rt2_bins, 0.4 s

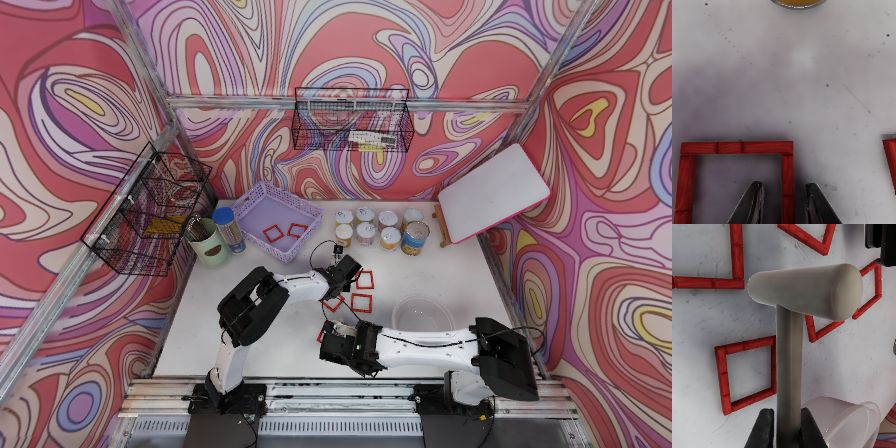R 153 -72 87, 57 -13 -82, 76 -31 57, 12. L 368 11 16, 60 -5 -80, -10 -99 -1, 27. Camera -101 17 896, 63 0 -78, 0 -100 1

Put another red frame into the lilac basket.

0 128 128 128 128 128 128 255 128 127 128 127 127 128 190
